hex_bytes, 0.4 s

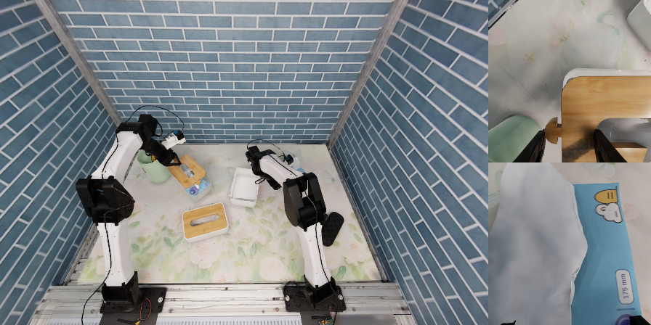R 174 729 517, 60 75 29, 44 0 -90, 74. L -301 639 546, 37 90 24, 68 -8 -73, 49. Camera 797, 1 77 64, 100 -1 0

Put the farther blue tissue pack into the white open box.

9209863B29A77FD65EA1D7A38028D67B08EB7E9F01
